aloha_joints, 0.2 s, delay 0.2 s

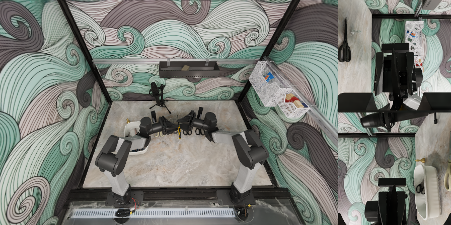R joints 21 107 55 51 -49 89, 361 1 195, 34 94 -2, -2 -1 -100, 52. L joints -21 102 47 54 49 -90, 330 9 198, 34 -94 -1, 1 -1 100, 18. Camera -124 62 878, 65 -1 -76, -1 -100 0
[-0.364, 1.772, 0.814, 0.937, 0.857, -1.565, 0.24, 0.364, 1.868, 0.952, 0.883, -0.856, 1.561, 0.70]

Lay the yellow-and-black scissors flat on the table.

[-0.361, 1.772, 0.814, 0.937, 0.858, -1.563, 0.00, 0.369, 1.875, 0.962, 0.883, -0.853, 1.572, 0.00]
